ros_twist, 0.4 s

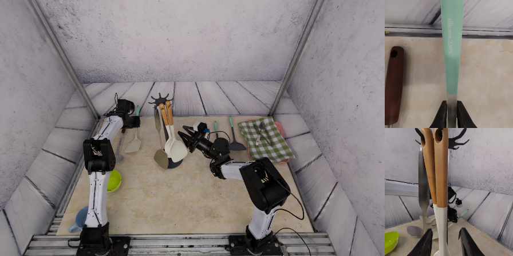R 388 -17 274, 53 81 24, 84 -55 -1, 30. L 631 283 58, 56 -9 -82, -1 -99 10, 11. Camera -148 -54 891, 67 0 -74, -1 -100 0

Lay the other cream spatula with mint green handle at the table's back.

right_twist: {linear: {x: 0.000, y: 0.001, z: 0.002}, angular: {x: 0.01, y: -0.01, z: 0.00}}
right_gripper: {position: 0.031}
left_twist: {linear: {x: 0.001, y: 0.000, z: -0.001}, angular: {x: 0.00, y: -0.01, z: 0.00}}
left_gripper: {position: 0.006}
